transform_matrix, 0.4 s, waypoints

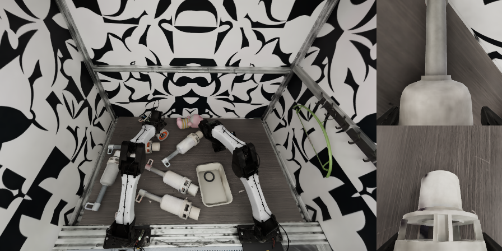R 480 -197 62, 24 -56 -79, -97 -11 -22, 82. L 615 230 45, 61 8 -79, 60 -70 39, 87. Camera -91 66 900, 65 -5 -76, -3 -100 4
right matrix: -0.038 -0.970 0.242 0.480 -0.824 -0.107 -0.557 -0.197 0.566 -0.220 -0.795 0.062; gripper: 0.082
left matrix: 0.517 0.603 0.608 0.615 0.713 -0.696 0.084 0.230 0.473 0.390 -0.790 0.045; gripper: 0.087

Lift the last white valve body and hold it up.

right matrix: -0.030 -0.976 0.214 0.471 -0.798 -0.106 -0.593 -0.200 0.602 -0.188 -0.776 0.046; gripper: 0.069
left matrix: 0.514 0.607 0.605 0.615 0.715 -0.693 0.088 0.231 0.473 0.388 -0.791 0.045
